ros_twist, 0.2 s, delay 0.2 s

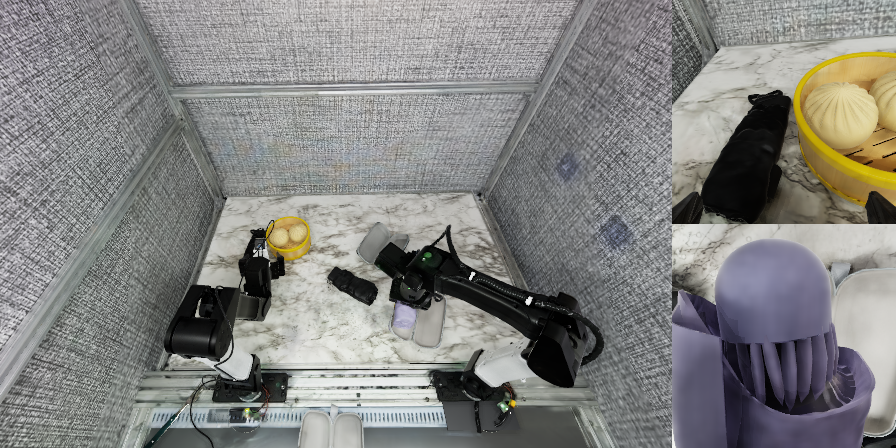R 196 -135 137, 18 -7 -98, -30 -95 1, 52. L 380 317 84, 91 20 -35, 16 -98 -14, 92. Camera -144 50 885, 64 2 -77, 0 -100 -2

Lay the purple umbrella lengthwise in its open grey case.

right_twist: {linear: {x: 0.001, y: -0.016, z: -0.039}, angular: {x: -0.02, y: -0.01, z: -0.02}}
right_gripper: {position: 0.040}
left_twist: {linear: {x: 0.000, y: 0.000, z: 0.000}, angular: {x: 0.00, y: 0.00, z: 0.00}}
left_gripper: {position: 0.092}
